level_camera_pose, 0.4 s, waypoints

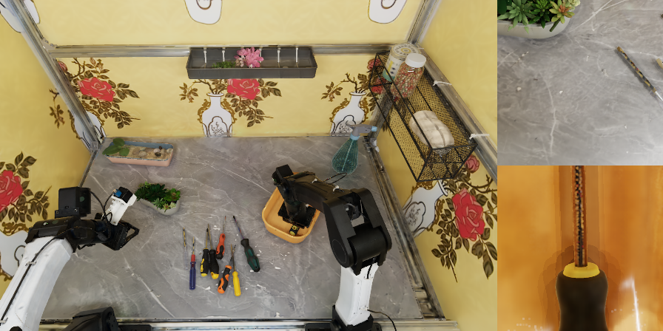R 154 863 463, 18 98 9, 86 -11 -49, 25. L -338 740 376, 34 83 45, 88 -11 -46, 31. Camera 889, -1 77 63, 100 1 0
R538716366518598509586489451025 L416685344534583545588489454031

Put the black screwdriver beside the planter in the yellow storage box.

R538716366518598509586489451000 L415685341537582544586488451032
